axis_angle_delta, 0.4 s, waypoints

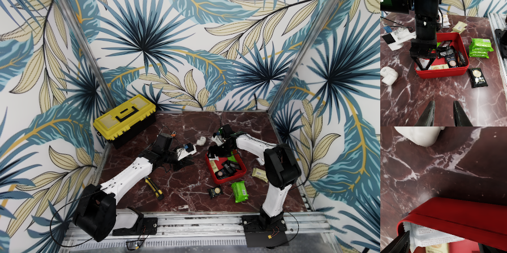R 343 -102 43, 8 40 -91, 26 -89 -37, 80. L 251 42 173, 12 -83 -55, -99 -16 2, 22. Camera -109 70 895, 62 -3 -78, -2 -100 2

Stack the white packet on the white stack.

right position: 0.6 -1.1 -0.7; rotation: -0.94 -0.31 -0.14 6.9; gripper: 8.1
left position: 0.0 0.0 0.0; gripper: 2.2
